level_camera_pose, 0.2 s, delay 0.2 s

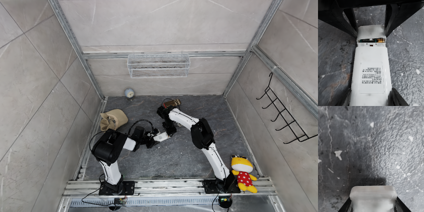R 71 880 455, 6 99 -8, 42 -10 -90, 53. L -25 890 409, 74 58 34, 42 0 -91, 53. Camera 907, -1 78 63, 100 1 0
R518720364506599492542490410053 L494723352574558534542500409053

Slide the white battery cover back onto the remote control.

R519722363503600496543495410042 L494723352574558534542500409040
